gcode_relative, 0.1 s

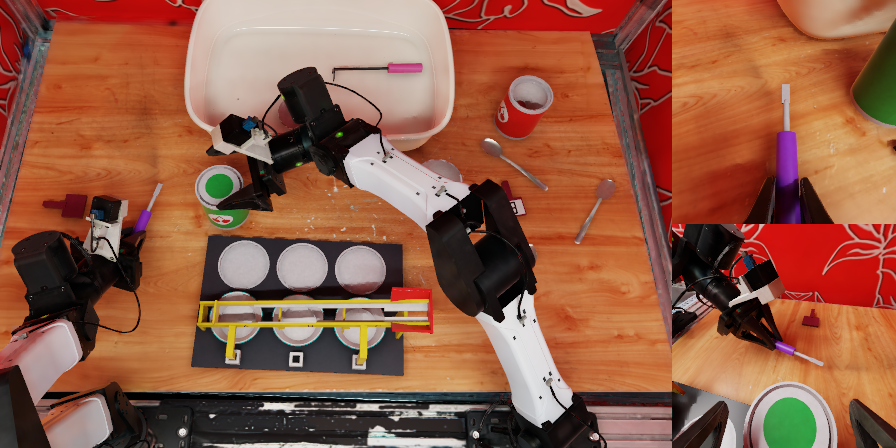R 359 175 122, -25 92 -31, 97 26 -2, 87. L 294 321 35, 79 -22 -57, -27 -96 -1, 15. Camera -12 18 860, 38 -3 -93, 1 -100 3

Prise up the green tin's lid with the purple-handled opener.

T1 G91 G1 X0.0 Y0.0 Z-10.3 A0.0 B0.0 C0.0 S87.8
T2 G91 G1 X0.0 Y0.0 Z0.0 A0.0 B0.0 C0.0 S0.0
